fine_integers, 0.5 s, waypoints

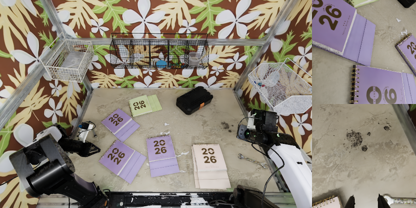R 276 -372 166, 53 -20 -82, -35 -94 0, 29. L 227 370 77, 16 -59 -79, -45 -76 47, 29. Camera -45 62 795, 63 0 -78, 0 -100 0
27556,-37153,16590,28563,-5143,8845,2870,22727,36970,7718,24773,-5260,3953,2937

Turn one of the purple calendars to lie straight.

27551,-37156,16582,28566,-5143,8831,2916,21332,37863,6893,24887,-5371,3407,3030
